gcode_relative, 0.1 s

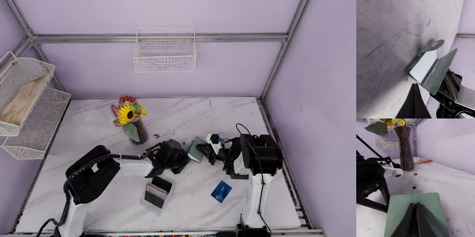R 381 -169 56, 44 89 -14, 89 -45 -4, 5. L 332 -116 32, 42 -61 -67, 43 -51 74, 0. Camera -115 -65 882, 63 -1 -78, -2 -100 0

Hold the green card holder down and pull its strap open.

T1 G91 G1 X0.0 Y0.0 Z0.0 A0.0 B0.0 C0.0 S2.4
T2 G91 G1 X2.4 Y-1.3 Z-1.2 A0.2 B0.1 C0.2 S0.5
